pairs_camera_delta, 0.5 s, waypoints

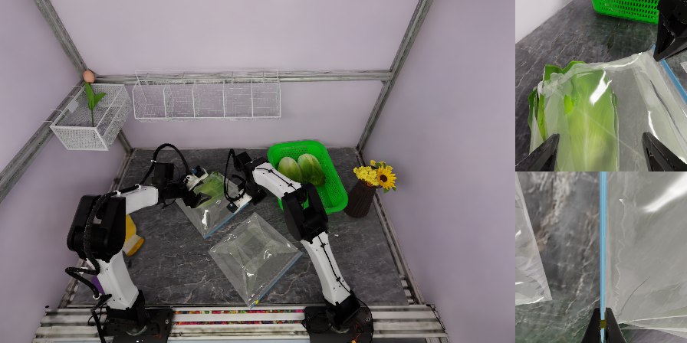R -29 119 1011, -11 54 83, -68 -65 33, 7. L -212 75 985, 67 5 74, 52 68 -51, 76. Camera 894, -1 -63 -77

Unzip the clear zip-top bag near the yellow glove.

R: position x=+0 y=-7 z=+2 rotation rx=+0.2 ry=-0.1 rz=-0.6 grip=+25 | L: position x=-2 y=+15 z=+4 rotation rx=-3.6 ry=-1.2 rz=+0.2 grip=+1
